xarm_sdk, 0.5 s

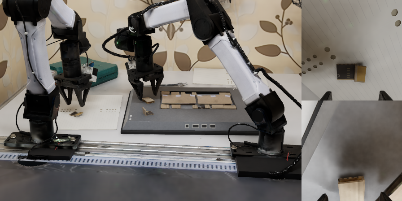R 282 46 61, 9 -8 -99, 59 -80 12, 52. L 216 271 50, -3 -4 -100, -38 -92 5, 50. Camera -973 -93 534, 93 10 -37, 10 -99 0
right.set_servo_cartesian([282.0, 46.3, 60.8, 173.4, -1.4, 36.6])
right.set_gripper_position(471)
left.set_servo_cartesian([215.9, 270.8, 50.5, 177.1, 0.7, -22.4])
left.set_gripper_position(452)

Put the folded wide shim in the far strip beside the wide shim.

right.set_servo_cartesian([277.5, 43.8, 56.0, 179.7, 0.5, 37.8])
right.set_gripper_position(480)
left.set_servo_cartesian([216.0, 270.8, 50.5, 177.1, 0.6, -22.4])
left.set_gripper_position(454)
